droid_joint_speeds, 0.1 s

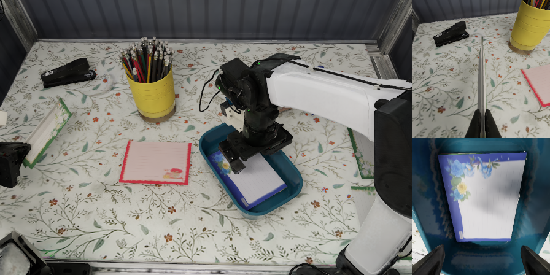R joints 36 98 72 -64 1 5, 242 -125 95, -1 -1 -100, 52 -85 0, 88. L joints 45 45 24 -28 48 40, 234 359 143, 83 -23 -50, -26 -97 1, 4. Camera -129 -41 704, 57 3 -82, 2 -100 -2

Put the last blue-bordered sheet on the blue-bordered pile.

[-0.02, 0.16, -0.31, 0.45, -0.01, -0.04, 0.00, 0.00, 0.00, 0.00, 0.00, 0.00, 0.00, 1.00]
